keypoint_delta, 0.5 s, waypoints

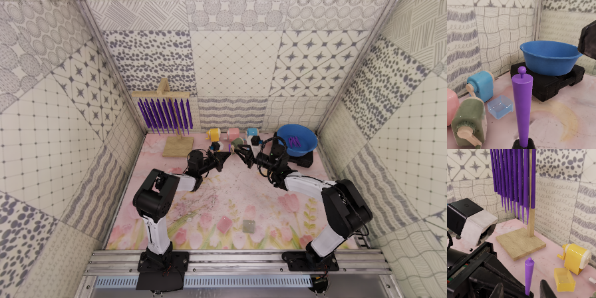R 69 633 519, -84 3 53, 54 0 84, 27. L 24 706 547, 82 5 58, 58 -4 -82, 3. Camera 881, 0 77 63, 100 0 0

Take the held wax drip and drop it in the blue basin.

R499502500498498497503499504 L503486494500494498507492492
